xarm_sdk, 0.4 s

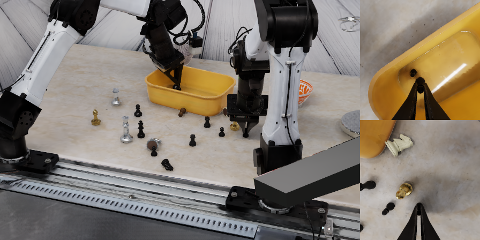R 305 -176 26, 34 9 -94, 25 -97 0, 8. L 485 70 49, 26 -24 -94, -69 -73 -1, 11. Camera -965 -406 731, 84 27 -47, 30 -95 0
right.set_servo_cartesian([305.0, -176.4, 25.6, -179.9, -20.3, 14.5])
right.set_gripper_position(72)
left.set_servo_cartesian([484.9, 69.7, 49.4, -179.5, -20.7, -43.6])
left.set_gripper_position(94)

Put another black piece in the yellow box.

right.set_servo_cartesian([305.2, -176.4, 25.7, -179.9, -20.3, 14.5])
right.set_gripper_position(0)
left.set_servo_cartesian([480.3, 66.0, 39.8, -180.2, -20.0, -44.9])
left.set_gripper_position(0)
